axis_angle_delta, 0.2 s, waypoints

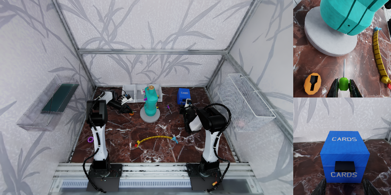R 469 -272 81, 98 -11 -15, -11 -99 0, 51. L 394 178 86, -13 -83 -55, -83 -22 52, 13. Camera -120 57 887, 63 -1 -77, 0 -100 1

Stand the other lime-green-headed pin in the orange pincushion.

right position: 0.0 0.0 0.0; gripper: 5.2
left position: -1.7 4.4 1.8; rotation: 0.97 -0.07 -0.21 16.5; gripper: 0.5
